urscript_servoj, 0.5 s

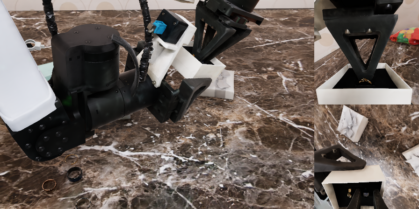R joints 28 106 88 -66 -28 -10, 288 -63 134, -14 46 -88, 60 -66 -44, 20. L joints -53 108 28 73 -2 12, 274 -41 111, 64 -76 -12, -76 -61 -22, 69. Camera -146 9 397, 76 0 -65, 0 -100 -1
servoj([0.4887, 1.8522, 1.5434, -1.1596, -0.4832, -0.1766]) # right
rq_move(202) # right
servoj([-0.9335, 1.8895, 0.4814, 1.2795, -0.0406, 0.2160]) # left
rq_move(71) # left

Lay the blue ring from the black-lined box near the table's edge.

servoj([0.4834, 1.8501, 1.5352, -1.1531, -0.4928, -0.1734]) # right
rq_move(251) # right
rq_move(81) # left
